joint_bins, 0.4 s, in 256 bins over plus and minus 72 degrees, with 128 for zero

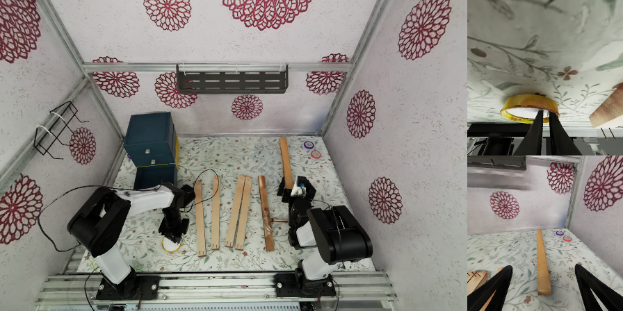R joints 5 92 8 79 16 1, 350 -316 143, 98 -18 -7, -18 -98 1, 93. L joints -33 102 54 -61 10 -29, 159 164 22, -35 2 -94, -5 -100 -1, 8. Camera -111 -55 872, 64 -1 -77, -1 -100 0

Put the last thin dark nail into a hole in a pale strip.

128 128 128 128 128 128 255 128 128 128 128 128 129 0
